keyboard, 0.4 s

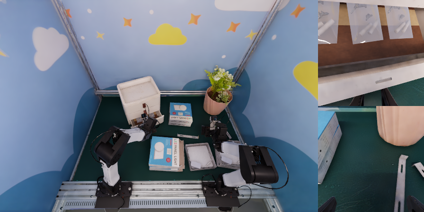R 376 818 505, 4 53 85, 100 -4 -2, 93. L -61 856 521, 3 74 68, 94 -25 23, 23. Camera 897, 1 76 65, 100 -1 0

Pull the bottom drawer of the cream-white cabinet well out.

L> s1 x5
